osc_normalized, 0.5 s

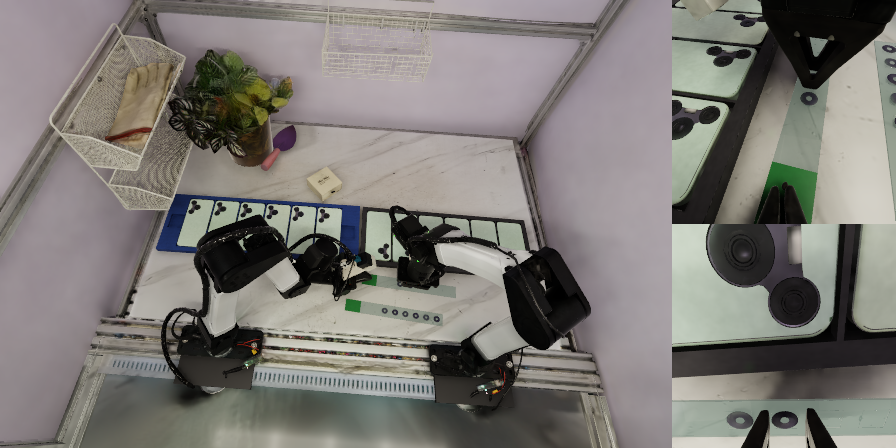R 188 -166 14, 0 0 -100, -8 -100 0, 21. L 196 -46 14, 16 -86 -48, -98 -17 -1, 2. Camera -158 34 919, 49 1 -87, 7 -100 2

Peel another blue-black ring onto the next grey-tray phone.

[0.017, 0.001, 0.105, 0.001, -0.008, 0.003, 0.86, 0.000, 0.000, 0.000, 0.000, 0.000, 0.000, 0.96]
